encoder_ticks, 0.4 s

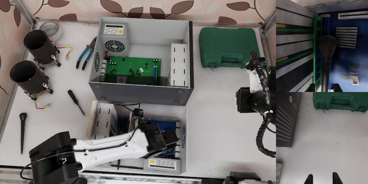R joints -2 60 66 -61 -2 -3, 267 -307 229, 57 3 -82, 4 -100 -1, 24. L joints -72 109 77 -77 -24 -67, 157 68 70, 28 40 -87, -6 -90 -43, 22. Camera -3 1 857, 41 2 -91, 0 -100 -2
2031,2732,2794,1359,2021,2011,24,1234,3286,2924,1170,1776,1286,22

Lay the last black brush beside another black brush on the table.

2031,2732,2794,1359,2021,2011,24,1243,3302,2881,1225,1775,1294,21
